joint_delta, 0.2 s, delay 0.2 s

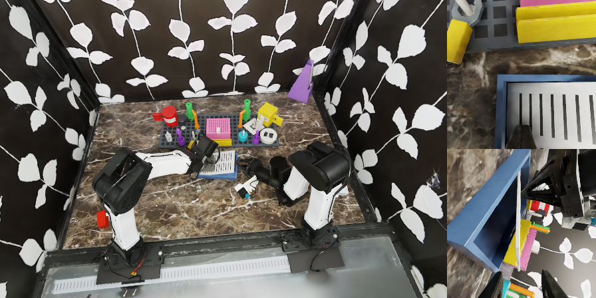R joints 23 104 12 76 -23 -106, 292 -93 67, 63 73 -27, 5 31 95, 36. L joints -43 108 61 -15 -18 -30, 339 52 28, 52 -9 -85, -15 -99 2, 0. Camera -160 3 880, 55 -4 -84, -9 -100 -1

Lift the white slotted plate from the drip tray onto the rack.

R524550553499523508499
